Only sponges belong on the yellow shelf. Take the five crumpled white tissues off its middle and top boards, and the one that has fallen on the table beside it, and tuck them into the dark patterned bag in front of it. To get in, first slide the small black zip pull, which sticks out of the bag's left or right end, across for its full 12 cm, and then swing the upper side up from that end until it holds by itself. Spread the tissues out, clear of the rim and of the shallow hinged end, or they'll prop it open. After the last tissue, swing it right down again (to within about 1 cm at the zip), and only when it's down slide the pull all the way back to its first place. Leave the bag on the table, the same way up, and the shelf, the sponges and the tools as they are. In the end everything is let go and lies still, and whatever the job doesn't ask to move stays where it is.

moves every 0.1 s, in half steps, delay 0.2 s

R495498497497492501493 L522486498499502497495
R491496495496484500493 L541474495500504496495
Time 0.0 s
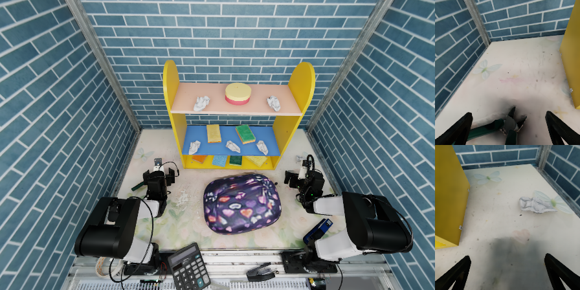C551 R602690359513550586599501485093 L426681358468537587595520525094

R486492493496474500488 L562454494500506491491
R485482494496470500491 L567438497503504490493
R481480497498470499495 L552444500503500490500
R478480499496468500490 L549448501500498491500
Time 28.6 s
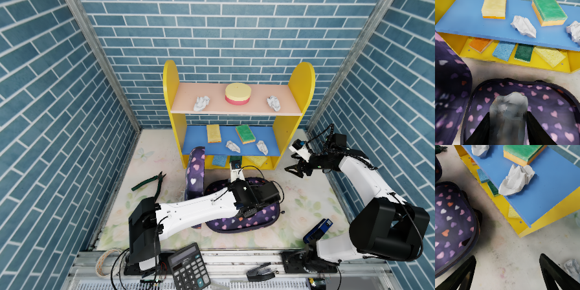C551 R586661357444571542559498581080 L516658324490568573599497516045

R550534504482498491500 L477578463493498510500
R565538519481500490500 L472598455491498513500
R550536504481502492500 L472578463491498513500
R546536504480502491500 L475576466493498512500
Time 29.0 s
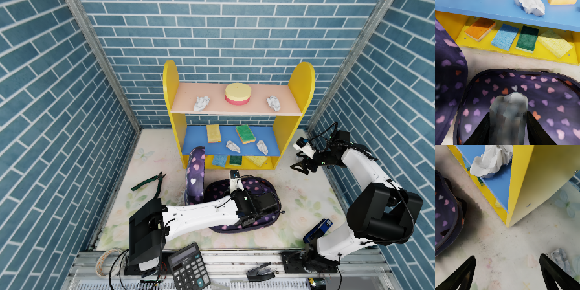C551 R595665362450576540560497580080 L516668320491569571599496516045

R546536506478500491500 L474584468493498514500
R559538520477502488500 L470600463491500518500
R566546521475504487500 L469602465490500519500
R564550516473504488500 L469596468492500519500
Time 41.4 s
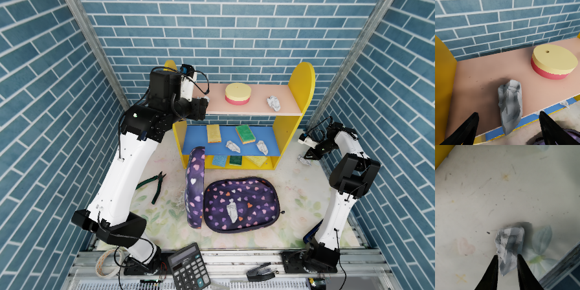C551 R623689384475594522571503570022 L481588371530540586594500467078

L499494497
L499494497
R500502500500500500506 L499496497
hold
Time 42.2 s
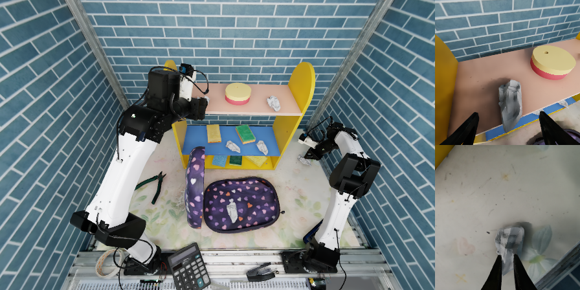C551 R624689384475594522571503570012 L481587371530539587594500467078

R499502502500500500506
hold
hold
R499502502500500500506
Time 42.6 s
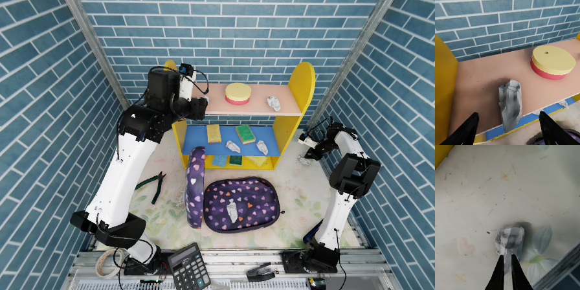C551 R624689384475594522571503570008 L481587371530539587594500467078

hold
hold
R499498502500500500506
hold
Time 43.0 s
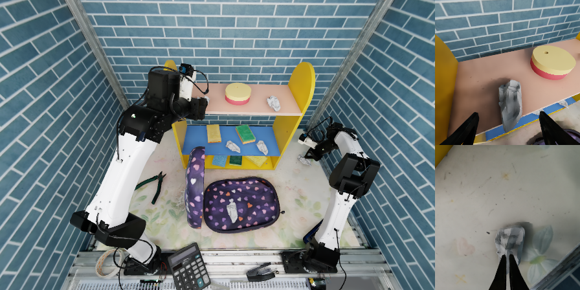C551 R624690384475594521571503570004 L481587371530539587594500467078

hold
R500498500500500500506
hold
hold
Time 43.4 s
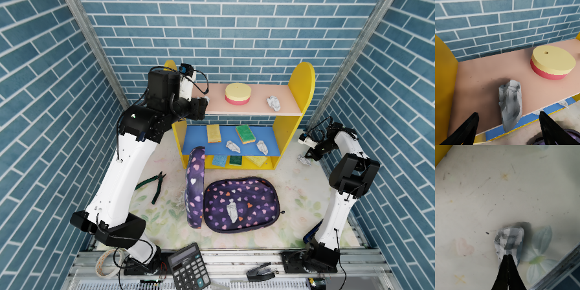C551 R624690385475594522571503570000 L481587371530539587594500467078

hold
R499498497504506505514 L509520518498506499500
R500498496507510508511 L516540533498510499500
R501498494516516513525 L520552547500512500500
R507480495523524517518 L524548553502512501500
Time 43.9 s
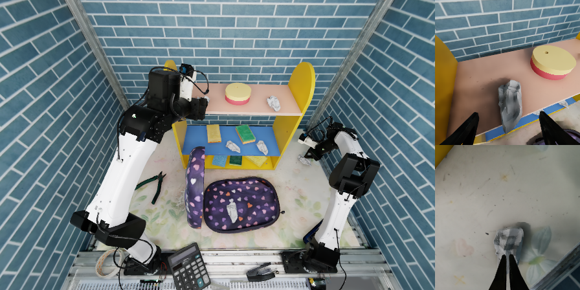C551 R623693384472594521572505569015 L481591373532541585594500465078

R512460504535528516530 L523526551505510498500
R516446513542530515521 L521518550507508499500
R514448516543530514529 L516518538504504500495
R512452520543530514518 L510518528502502501495
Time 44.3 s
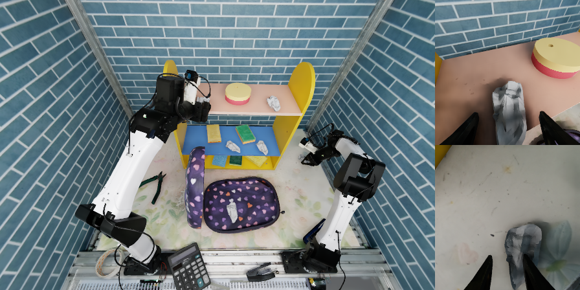C551 R623694380467589531579508561049 L484594378536540585592499462078

R510454524539526512520 L506516519499502502493
R510452524536522508512 L505514516499502502493
R512452524533518506512 L505516516499502502493
R512452520528514503506 L503516515499502502493
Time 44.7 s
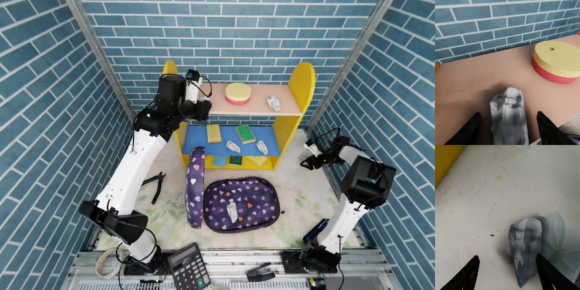C551 R623694380466582545586507551078 L485595379536539585592499461069

R511454517522510501500 L501516514498500504493
R509456514519506499500 L502512510496500503493
R506458510515504497500 L500508504497500501493
R506462506513502498500 L498502499498500499493
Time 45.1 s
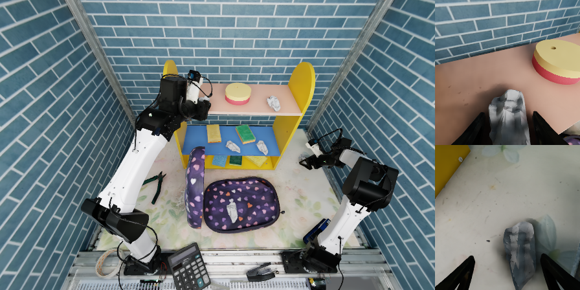C551 R624693382466578552588506547083 L485597381536539585592500460059

R504462505513502498500 L499502497497500501493
R505468503511502497500 L500502496497500501493
R505480503507502499500 L500502496497500501493
R502494501 L499502497498500499493
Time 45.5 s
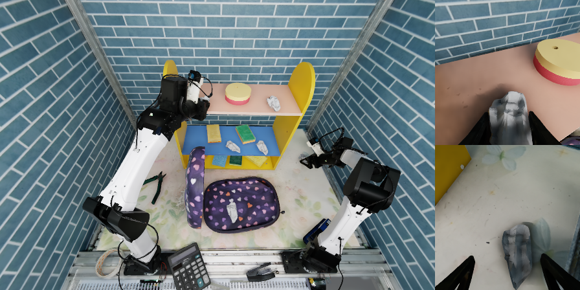C551 R624688383468576557588502547083 L485597381536539585592500460047

R500504500 L498488492498500499493
R498506499 L497478489498500499493
R498508499 L496470486500500500493
R498506499 L495472488500500500495
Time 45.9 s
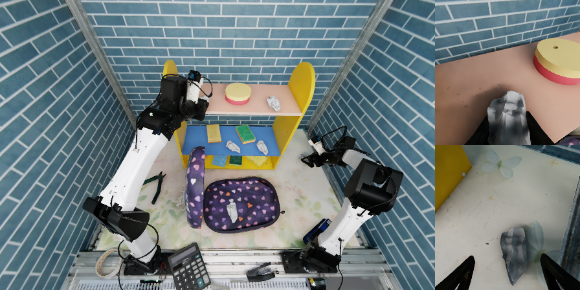C551 R625687383468575558589502546083 L485596381536540584592500460042

R498506499 L495476488500500500495
R499506497 L496480491500500500506
R499506497 L498482492
R498506499 L498480492
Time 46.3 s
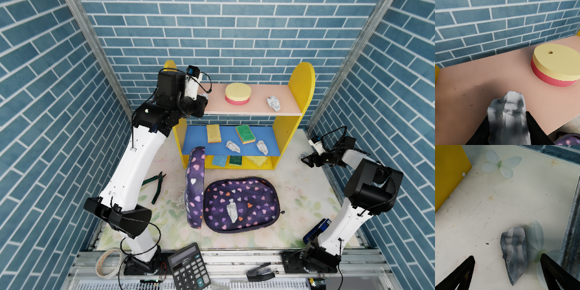C551 R625687383468575558589502546083 L484592379536540584592500460042

R500506500 L496478491
R500506500 L498480492
R500506500 L497486494
R498506499 L499490497
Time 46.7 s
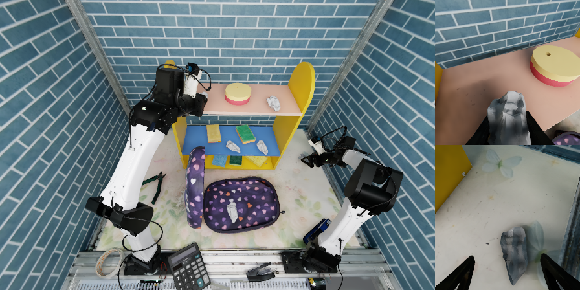C551 R625687383468575558589502546083 L484590378536540584592500460042

R500506500 L498494499
R500506500 L500492500
R500504500 L500488500
R500504500 L500488500
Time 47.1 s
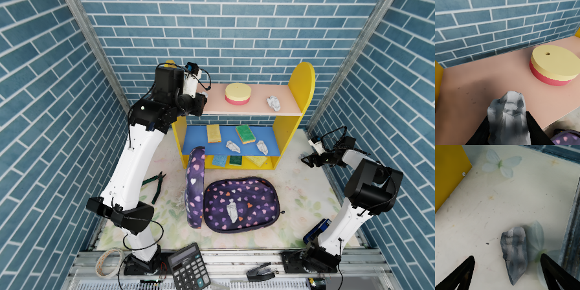C551 R625687383468575558589502546083 L484590378536541584592500460042

R500504500 L500488500
R500504500 L500492500
R500504500 L500492500
L500492500
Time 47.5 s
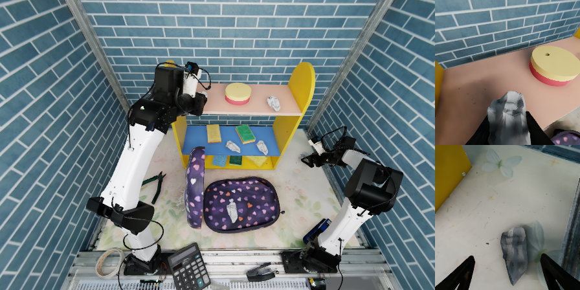C551 R625688383468575558589502546083 L484589378536541584592500460042

L500494500
L500494500
L500496500
L500494500
L500496500
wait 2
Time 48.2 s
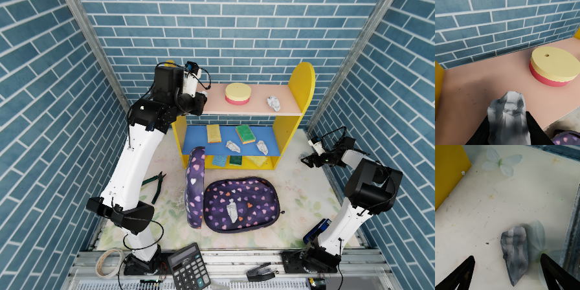C551 R625688383468575557589503546083 L484589378536540584592500460042

hold
hold
hold
hold
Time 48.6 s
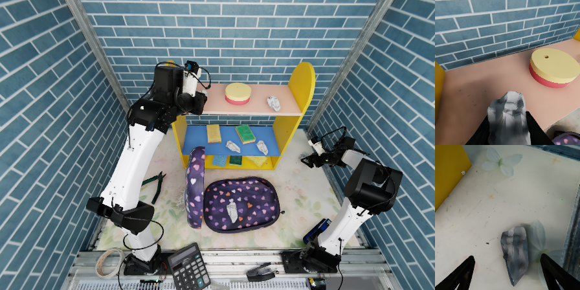C551 R624688383468575557589503546083 L484589378536540584592500460042

R503516511504500500500 L515506476497494501500
R509534521508500502500 L532508452495488502500
R509542525508500502500 L545510431492482502500
R507542524508500502500 L548506422492480502500
R508530523511500501500 L532514422489472503500
R508512520511500501500 L510524447489472503500
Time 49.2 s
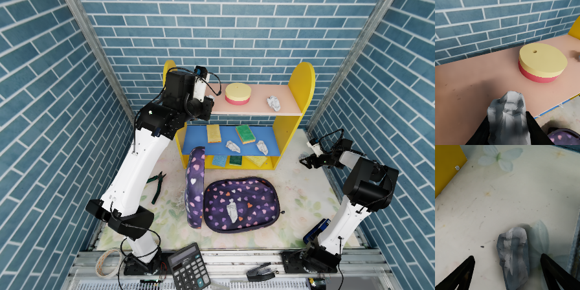C551 R625695384467575557588504547083 L494589370535541584592500461042

R505510516509502500500 L508538450486472506500
R502512513506502501500 L512548447486470506500
R501516512506502501500 L520552441485468508500
R499516506 L516546448487474507500
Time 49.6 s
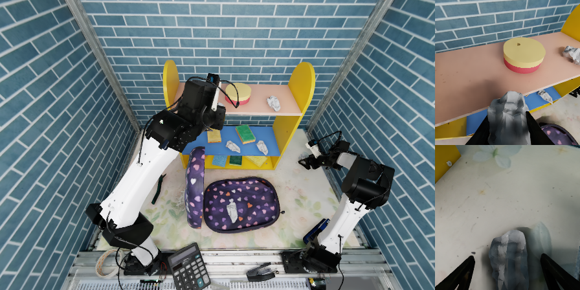C551 R626697387467573559588502547083 L500592362527545585595499470042

R498514504504500502495 L508548455488472505500
R496508503502500501495 L506562458487470507500
R496508500501500503493 L515574451484470509500
R496508500501500503493 L512562456486476509500
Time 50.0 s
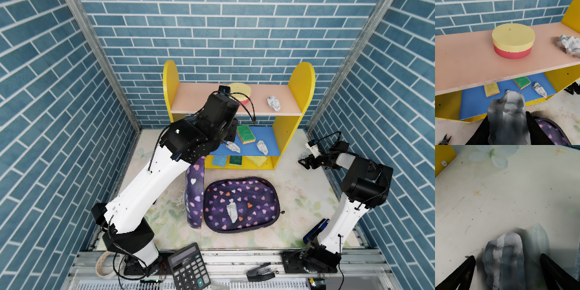C551 R626699388467573560588502547079 L506598353520549585597498478042

R496506500501500503493 L508568464488474510500
R496506500502500501493 L510584469487474511500
R496504498502500501493 L515600463485474515500
R497504496499500502493 L514586469486478513500
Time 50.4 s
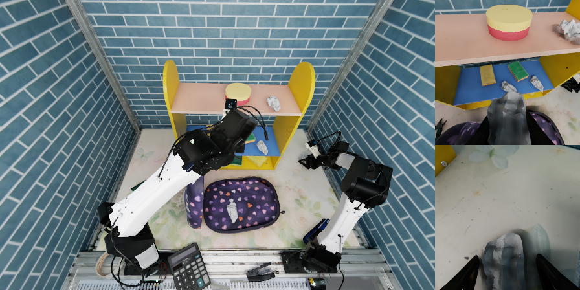C551 R626699388467572561588502547069 L511604346515552584599496485042

R497504496499500502493 L509586471488478514500
R497502496497500501493 L504586471489476512500
R497504496497500501493 L506598463490476515500
R499504497497500501493 L505584469492480516500
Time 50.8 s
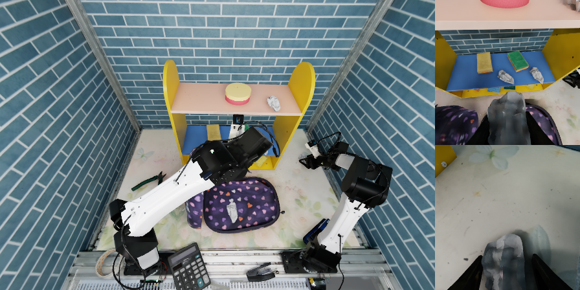C551 R626699388466571561588501547059 L516614340510557582600495492042

R500504496497502501493 L503588470492480516500
R500502496497502501493 L497588471493480514500
R499504497497500501493 L498596465492478516500
R499504497497500501493 L498582470493482517500
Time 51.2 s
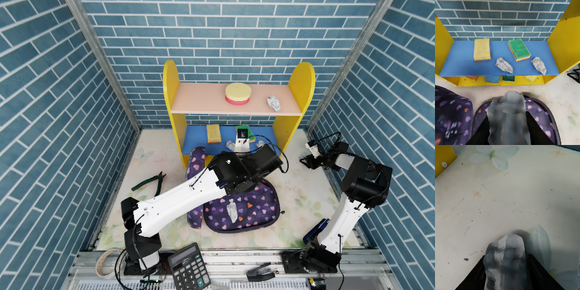C551 R626699388466571561588502547048 L520625335505561579600494498042

R499504497498500499493 L497584471496482516500
R499504497498500499495 L491588470496482516500
R500502496498500499495 L493596467495482518500
R502502496498500499506 L496578473496484516500
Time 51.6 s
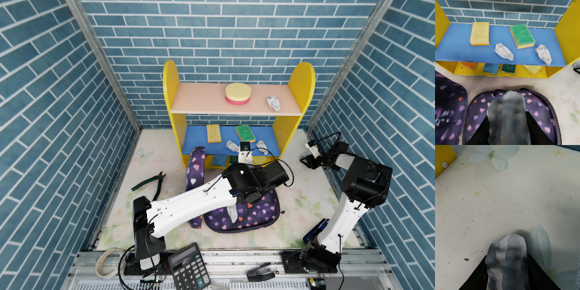C551 R626699388466571561588502547046 L522637330500565576600495504042

R500502496 L495580475497484514500
R499502497 L493584471497484514500
R499502497 L494594465496484516500
R500502496 L493580471498486517500
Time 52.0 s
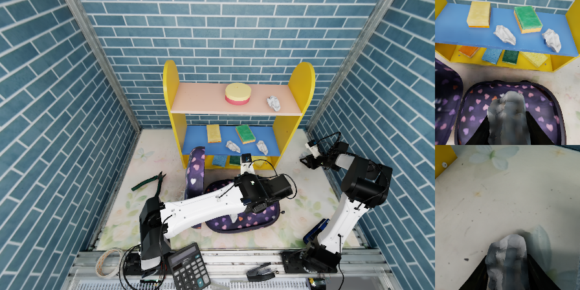C551 R626699388466571561588502547046 L525647326496568574599494510042

R500502496 L493584471498486517500
R500502496 L489586469496486516500
R499502497 L491594466496486516500
L489582469495490518500
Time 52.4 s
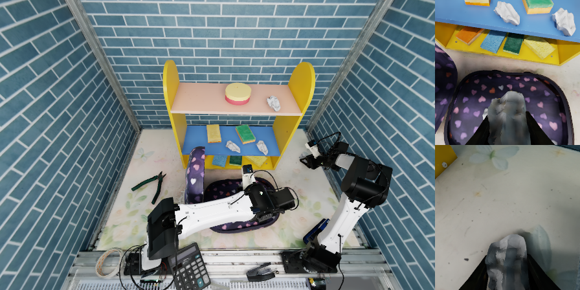C551 R626699388466571561588502547046 L528660321492570571598494516042

R498490495 L487586468495490518500
R498478492 L486588467494488515500
R495468488 L487600464493488517500
R493452487 L485606465492490519500
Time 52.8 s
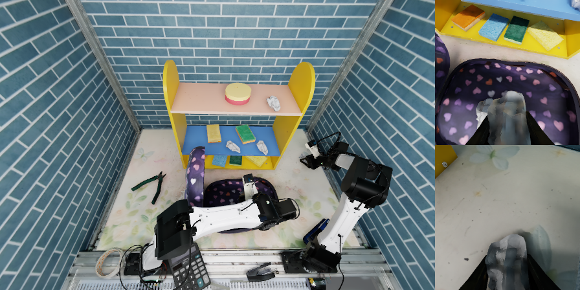C551 R626699388466572561588502547046 L530669318490571570598493520042

R495436488 L484604467492490519500
R500438500506502497500 L477588474495492518500
R506440510512502495500 L475576480498494517500
R509446518514502494500 L471564482497496519500
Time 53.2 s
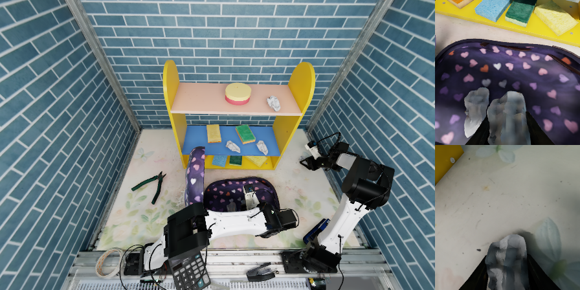C551 R624698383464575556588507546046 L533683314488573567597493525042

R509452521514502494500 L471558487499498520500
R508450523516500495500 L471544487498498521517
R510450524517500493500 L467532485499498522517
R510452524517500493500 L467504480499500522512
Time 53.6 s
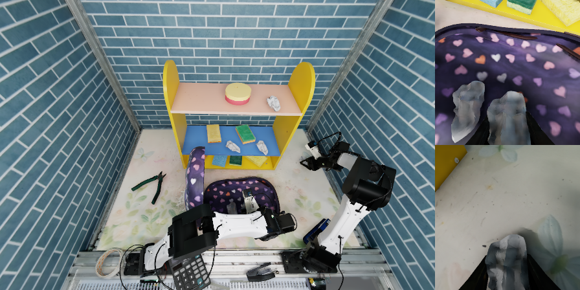C551 R623697383464575555588508546046 L533689314488574567596492526047

R508462523514500494500 L468482479499500524500
R507476517511500497500 L467478480499500524500
R505490512 L468468483499500522500
R502494508 L465468484499500522500
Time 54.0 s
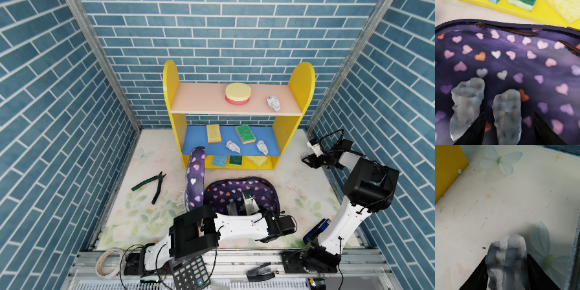C551 R624692384467573560589503546046 L534688312488574566596492526059

R501496507 L465466484499500522500
R500496504 L467462485500500521500
R500498504 L467464485499500520500
L467464485499500520500
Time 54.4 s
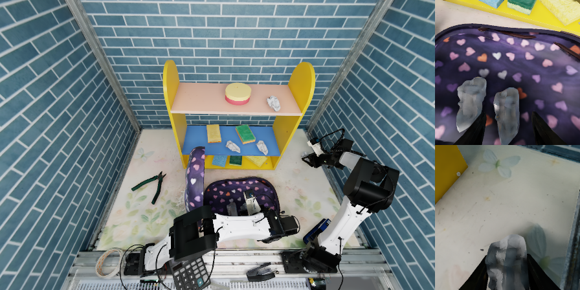C551 R625691385467572561589502546046 L534685311487574566596493527059

L467464485499500520500
R498504499 L469462486501500519500
R499504497 L467466485501500519500
R498504499 L466472487501500519500
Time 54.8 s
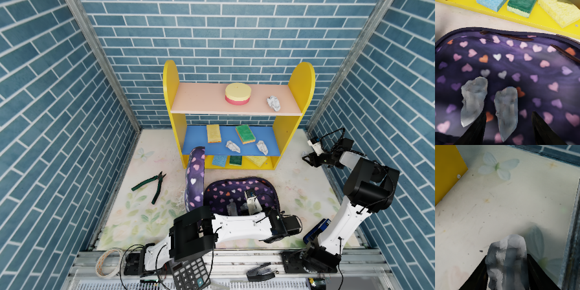C551 R625691386467572561589501546046 L534682311487574566596494527059

R498506499 L464476490501500519500
R498506499 L466478491500500518500
R501506498 L468478492501500516500
R501504498 L468478492501500516500
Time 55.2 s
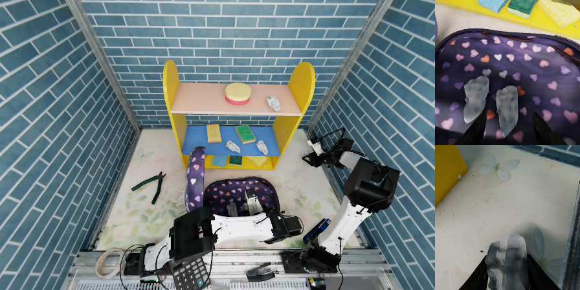C551 R625690386467572561589502546046 L534681310486574566596495527059

R499504497 L470478493501500516500
R498504499 L472478494501500516500
R498504499 L473484495501500514500
R499504497 L475490496501500514500
